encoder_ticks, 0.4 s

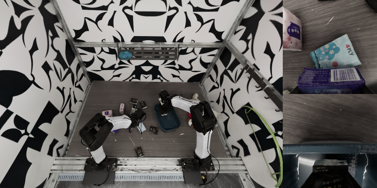R joints 26 117 79 -39 2 10, 388 -129 31, 22 6 -97, 25 -97 0, 37. L joints -43 99 49 -19 -28 -27, 309 132 36, 56 14 -82, -10 -97 -23, 64. Camera -124 64 897, 62 -1 -78, 0 -100 1
2344,3375,2952,1599,2076,2167,37,1562,3171,2609,1835,1724,1742,64

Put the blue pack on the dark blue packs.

2344,3380,2946,1611,2076,2167,35,1562,3171,2609,1835,1724,1742,59
